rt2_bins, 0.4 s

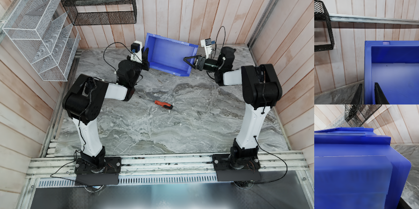R 463 -120 182, 42 91 -4, 70 -35 -63, 54. L 481 86 233, 91 -39 14, -39 -92 0, 19. Camera -184 35 842, 51 0 -86, -2 -100 -2

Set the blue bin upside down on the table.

0 128 128 129 128 126 128 219 123 130 130 126 125 129 136
